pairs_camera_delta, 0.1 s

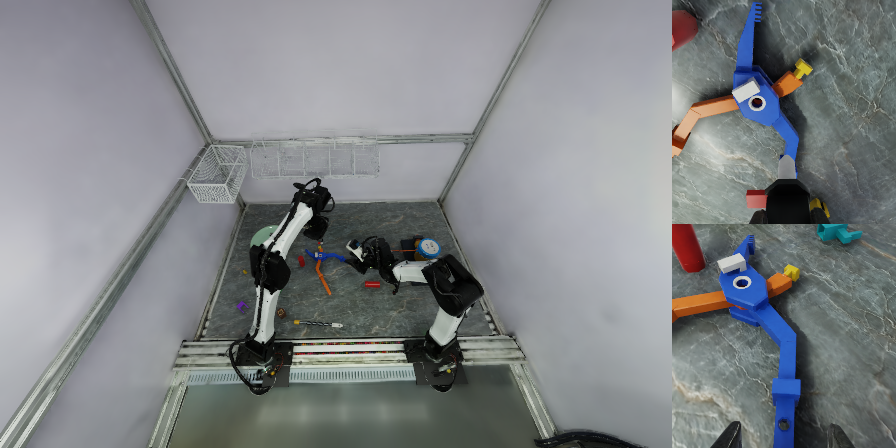R 62 151 933, -74 -2 67, 50 -68 53, 40. L -68 56 881, 10 56 82, 41 -78 48, 19. Camera 889, -1 -62 -78

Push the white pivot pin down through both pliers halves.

R: position x=-1 y=-1 z=+1 rotation rx=-0.1 ry=+0.0 rz=+0.1 grip=+1 | L: position x=-6 y=+20 z=+0 rotation rx=-5.4 ry=-2.1 rz=+0.5 grip=-19
